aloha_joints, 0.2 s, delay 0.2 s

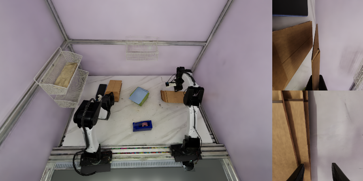R joints -9 148 138 -72 -1 -92, 522 -387 38, 12 -2 -99, 98 -12 12, 47. L joints -11 114 38 62 -3 -90, 472 214 85, 96 -15 -24, 24 -3 97, 6. Camera -115 77 875, 61 -8 -79, -9 -100 3
[-0.200, 1.997, 0.665, 1.089, -0.052, -1.578, 0.07, -0.162, 2.588, 2.406, -1.255, -0.013, -1.612, 0.50]

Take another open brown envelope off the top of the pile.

[-0.198, 2.050, 0.659, 1.135, -0.060, -1.581, 0.00, -0.162, 2.580, 2.387, -1.244, -0.013, -1.612, 0.80]
